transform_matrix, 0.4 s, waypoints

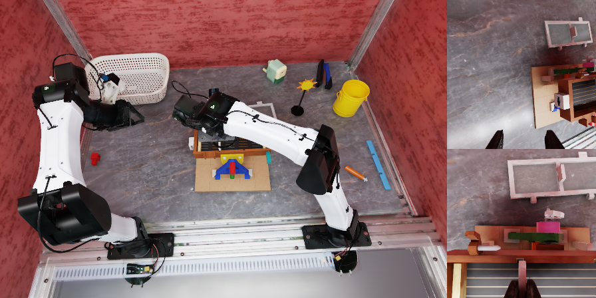R 302 43 172, 50 -9 -86, -3 -100 9, 5. L 308 284 242, 37 -45 -81, -13 -89 44, 35. Camera -133 34 831, 49 0 -87, -5 -100 -2
right matrix: 0.868 -0.034 0.496 0.302 0.014 -0.996 -0.093 0.043 0.497 0.087 -0.863 0.172; gripper: 0.005
left matrix: 0.921 -0.126 0.368 0.308 0.060 -0.888 -0.455 0.284 0.384 0.441 -0.811 0.242; gripper: 0.035

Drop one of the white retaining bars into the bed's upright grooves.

right matrix: 0.872 -0.038 0.489 0.301 0.009 -0.996 -0.094 0.046 0.490 0.086 -0.867 0.171; gripper: 0.000
left matrix: 0.921 -0.127 0.368 0.308 0.060 -0.888 -0.455 0.284 0.385 0.441 -0.811 0.242; gripper: 0.036
